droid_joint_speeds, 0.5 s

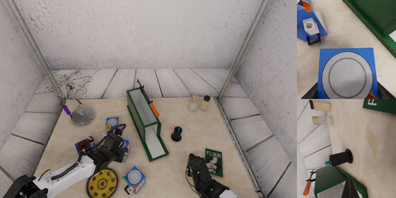R joints 32 53 10 9 33 110, 268 -244 87, 88 -9 -46, -46 6 -89, 0. L joints -35 83 44 -15 -11 -15, 313 128 81, 59 -18 -79, -28 -96 1, 70. Camera -75 5 863, 69 -4 -72, -4 -100 2

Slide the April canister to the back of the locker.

[0.00, 0.00, 0.00, 0.00, 0.00, 0.00, 1.00, -0.60, 0.40, 0.81, -1.08, -0.83, -1.33, 0.69]
